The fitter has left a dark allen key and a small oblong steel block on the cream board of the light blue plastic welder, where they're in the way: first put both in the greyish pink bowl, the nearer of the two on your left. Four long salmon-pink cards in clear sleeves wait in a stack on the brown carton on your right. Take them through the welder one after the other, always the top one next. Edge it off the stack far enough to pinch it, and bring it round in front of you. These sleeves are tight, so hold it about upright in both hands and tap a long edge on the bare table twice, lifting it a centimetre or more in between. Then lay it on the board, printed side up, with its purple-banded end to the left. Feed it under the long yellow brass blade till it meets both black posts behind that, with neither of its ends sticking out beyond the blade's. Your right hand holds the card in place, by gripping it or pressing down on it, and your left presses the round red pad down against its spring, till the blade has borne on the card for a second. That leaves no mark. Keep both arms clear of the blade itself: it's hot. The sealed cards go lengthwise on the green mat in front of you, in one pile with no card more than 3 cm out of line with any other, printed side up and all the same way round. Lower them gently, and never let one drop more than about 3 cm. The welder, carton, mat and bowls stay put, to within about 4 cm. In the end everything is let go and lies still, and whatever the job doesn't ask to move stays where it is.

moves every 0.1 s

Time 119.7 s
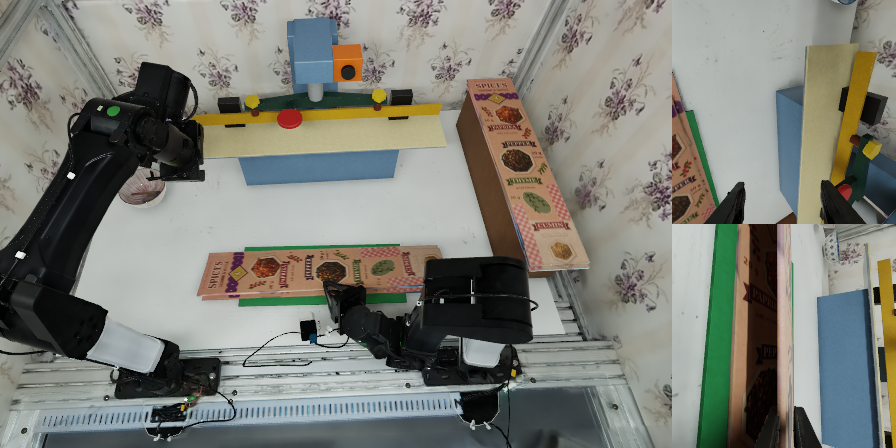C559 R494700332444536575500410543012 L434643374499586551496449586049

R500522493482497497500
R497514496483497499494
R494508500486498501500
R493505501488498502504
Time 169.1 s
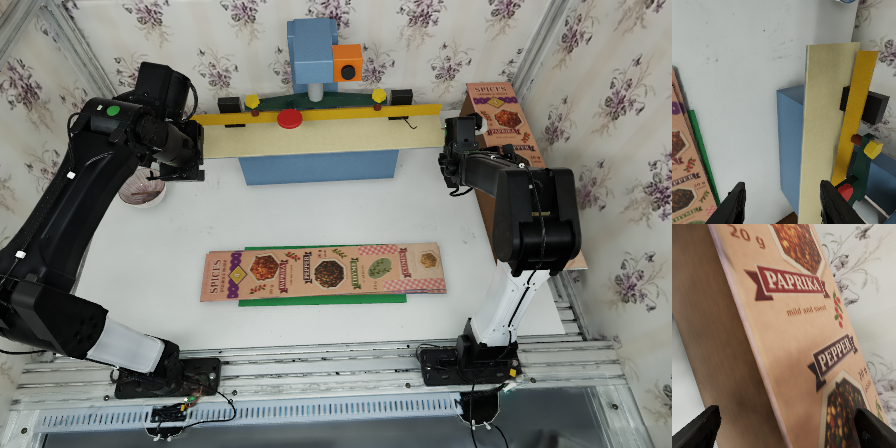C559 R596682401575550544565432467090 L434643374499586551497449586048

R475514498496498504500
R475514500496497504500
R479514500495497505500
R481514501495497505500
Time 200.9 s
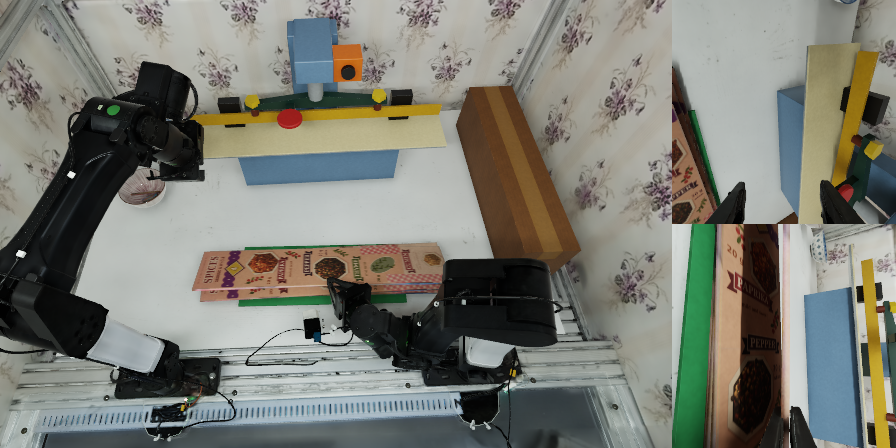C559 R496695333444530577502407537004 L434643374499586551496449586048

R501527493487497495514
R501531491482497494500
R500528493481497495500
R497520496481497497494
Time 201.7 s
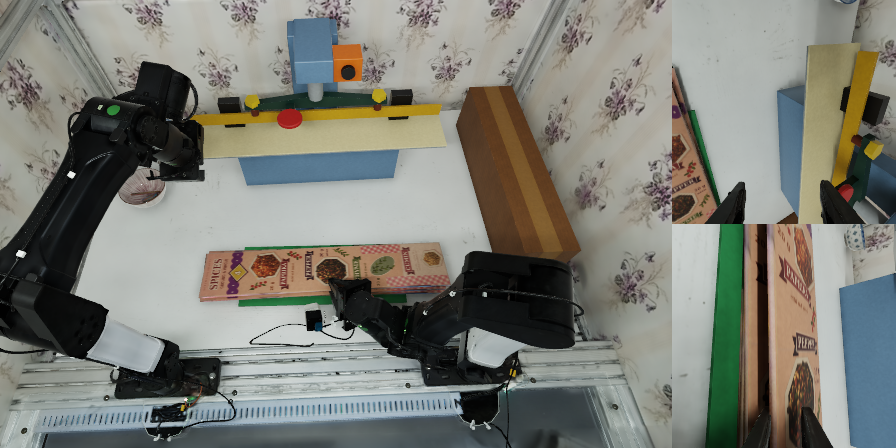C559 R497702333444547568502418558018 L434643374499586551496449586048

R496505499496498498500
R495503499497498499500
R495503498497498499500
R495503498497498499500
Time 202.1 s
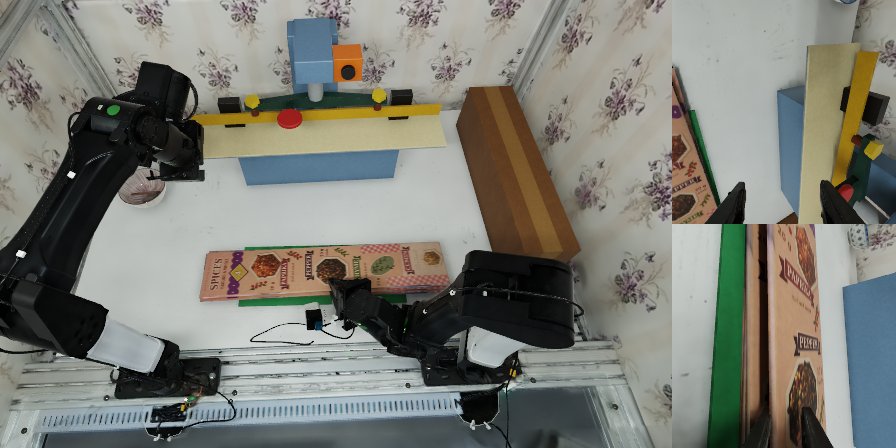C559 R497702333444548568501419558018 L434643374499586551496449586048

R495502499498498499500
R495502499498498499500
R496502499
R499503499
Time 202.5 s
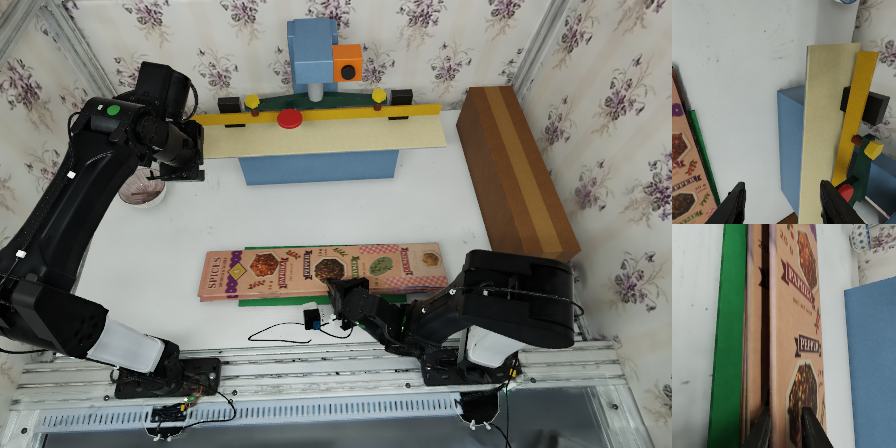C559 R496702333443549566501420560018 L434643374499586551496449586048

R500503499
R501502499
hold
hold
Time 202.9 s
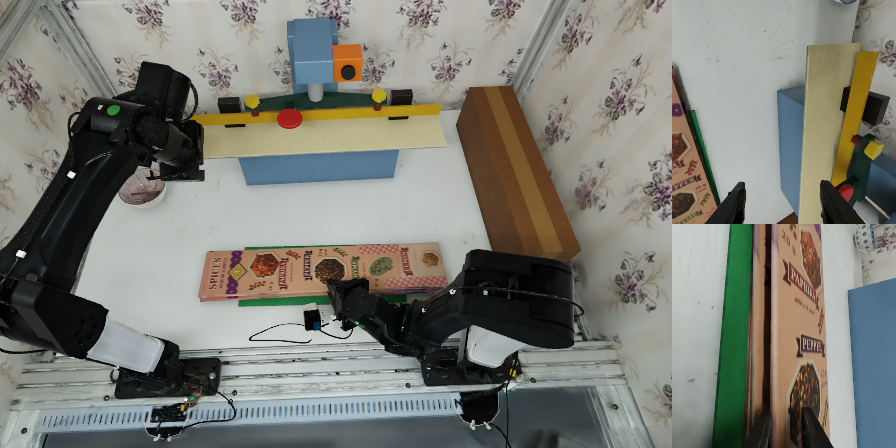C559 R496703333444550566500420560018 L434643374499586551496449586048

hold
hold
R501499500500501499505
R502499500500501499505
R502498497500502499509
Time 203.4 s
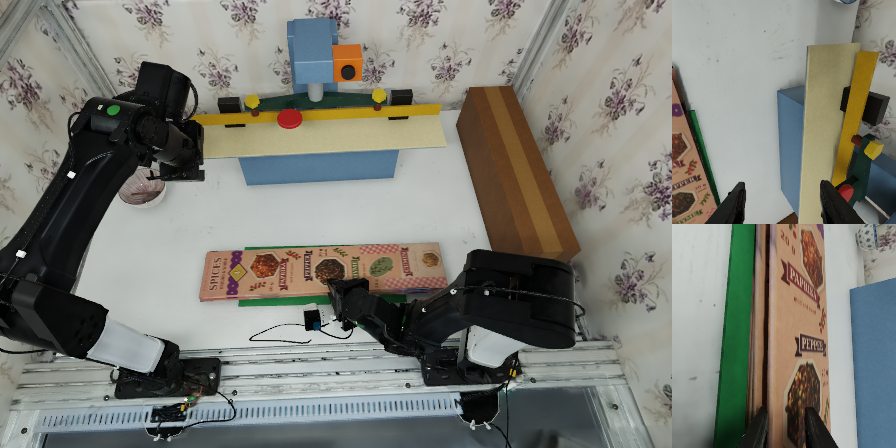C559 R496703333444551566499420561024 L434643374499586551496449586048

R503497494500503500507
R503499488500503500500
R504502483500503499500
R505502481500503496500
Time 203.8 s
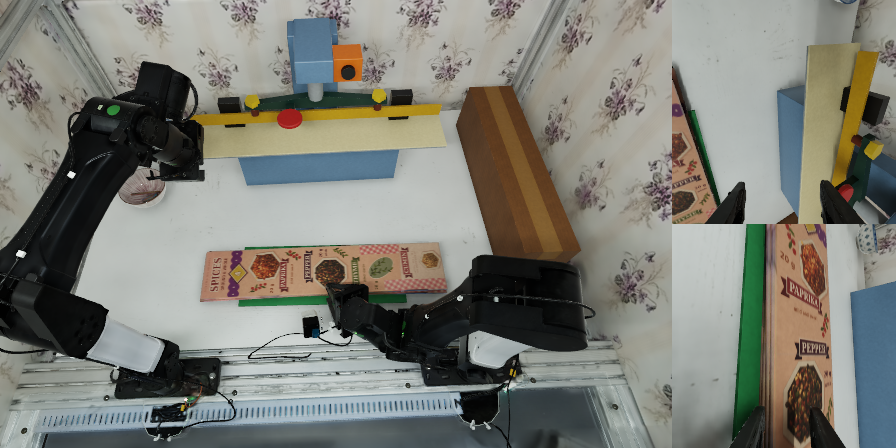C559 R496703328444551565499421561029 L434643374499586551496449586048

R508502481500502494500
R514493488500502493500
R520487495500501491500
R524475500500502492508
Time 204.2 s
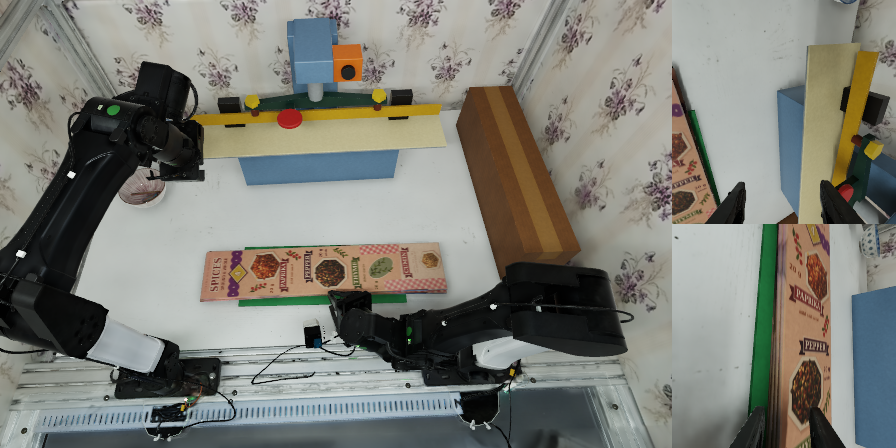C559 R497698324444553564497421562031 L434643374499586551496449586048

R526469500500502492508
R523466500500501493515
R522467501500501494512
R516474503501501496517
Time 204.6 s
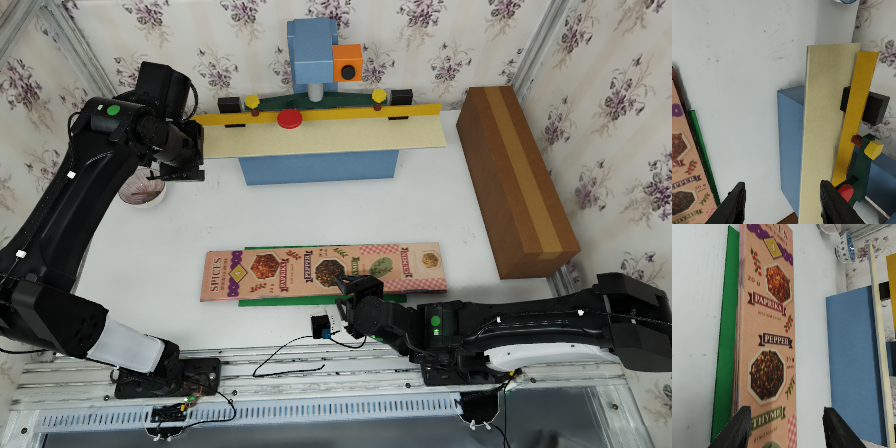C559 R501682324442550565501421561050 L434643374499586551496449586048

R510478502501501498511
R506490501501500497506
R504497501501500497500
R503501501501500497500
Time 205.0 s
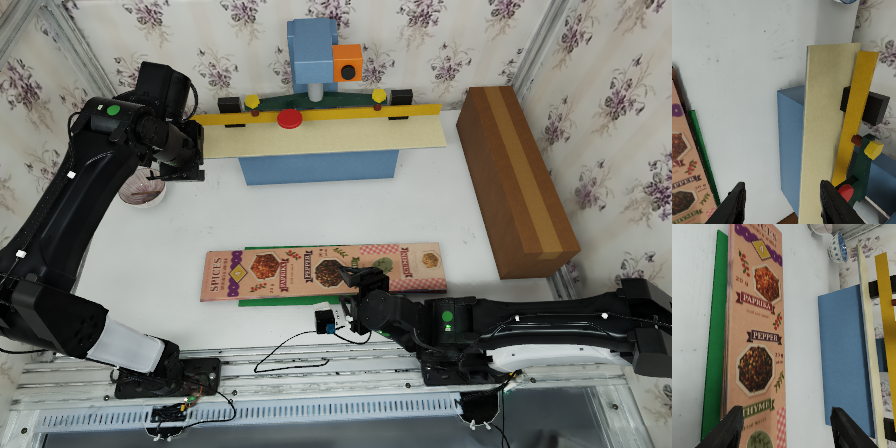C559 R502678324443549565502421561058 L434643374499586551496449586048

R502501501
hold
hold
hold
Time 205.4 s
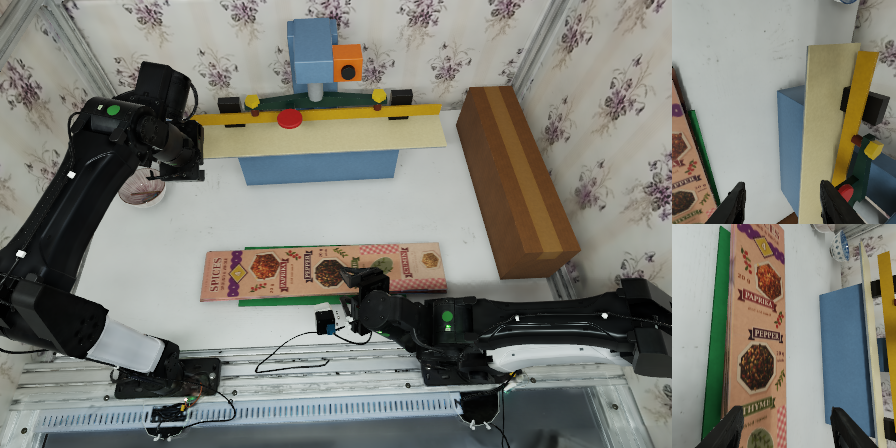C559 R503678324443550565500421561058 L434643374499586551496449586048

hold
hold
hold
hold
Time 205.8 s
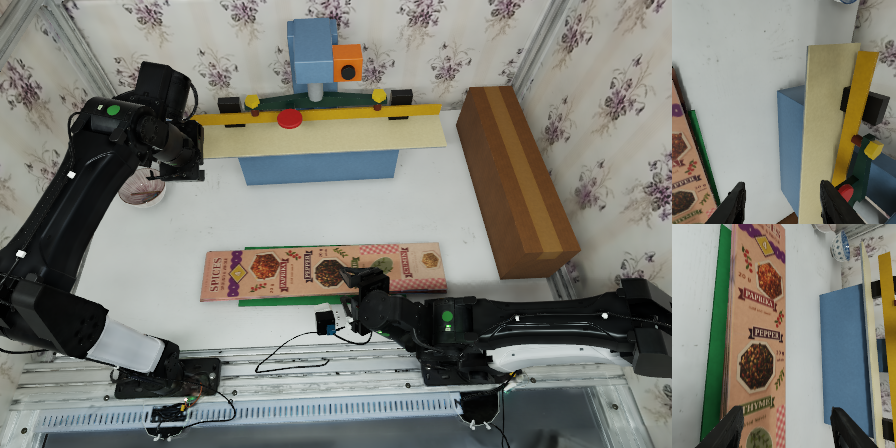C559 R503678324443550565499420561058 L434643374499586551496449586048

hold
hold
hold
hold
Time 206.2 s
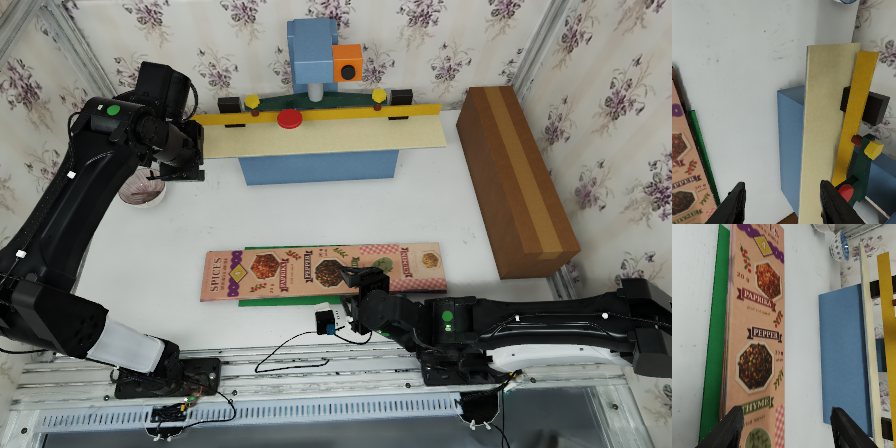C559 R503678324444550566500420560058 L434643374499586551496449586048

hold
hold
hold
hold
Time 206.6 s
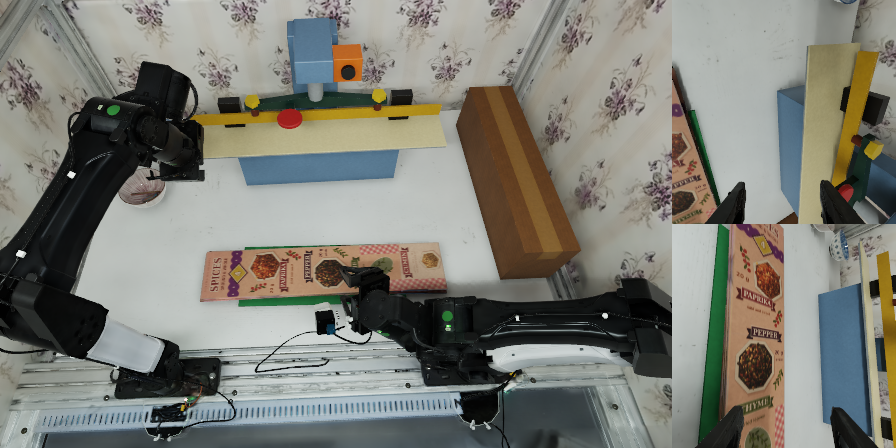C559 R503678324444550566500420560058 L434643374499586551496449586048

hold
hold
hold
hold
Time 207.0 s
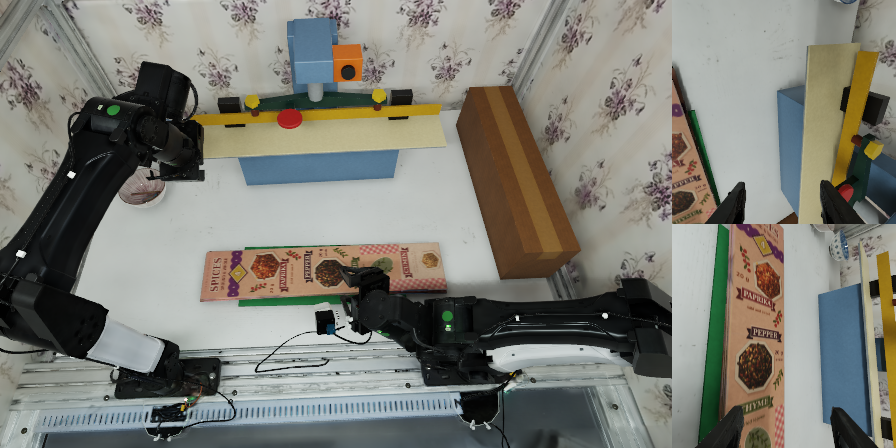C559 R503678324444550566500420560058 L434643374499586551496449586048

done
